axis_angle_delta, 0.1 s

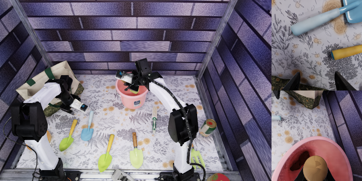R 454 -21 233, 45 63 -63, 89 -22 41, 22. L 360 297 85, 4 -9 -100, -93 37 -7, 60. Camera -142 -85 881, 64 1 -77, 1 -100 0

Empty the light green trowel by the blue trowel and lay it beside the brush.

right position: 1.1 0.2 0.5; rotation: 0.93 0.07 -0.37 8.3; gripper: 0.0
left position: 0.0 0.0 0.0; rotation: 0.63 0.78 0.00 0.1; gripper: 6.0
